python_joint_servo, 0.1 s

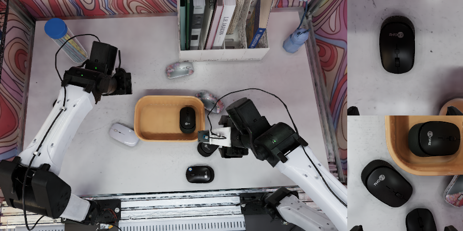R joints 33 75 58 -56 -9 -55, 220 -137 129, 17 28 -94, 99 -6 15, 72. L joints -16 106 87 -53 -7 -16, 408 204 119, 33 2 -94, 2 -100 -2, 83. Camera 131 17 834, 22 -1 -97, -4 -100 0
right.servo_j([0.568, 1.316, 1.019, -0.977, -0.157, -0.957])
right.gripper.move(0.072)
left.servo_j([-0.287, 1.851, 1.523, -0.918, -0.115, -0.279])
left.gripper.move(0.083)

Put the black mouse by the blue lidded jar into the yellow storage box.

right.servo_j([0.487, 1.323, 1.037, -1.040, -0.286, -1.313])
right.gripper.move(0.071)
left.servo_j([-0.264, 1.865, 1.576, -0.938, -0.091, -0.263])
left.gripper.move(0.084)
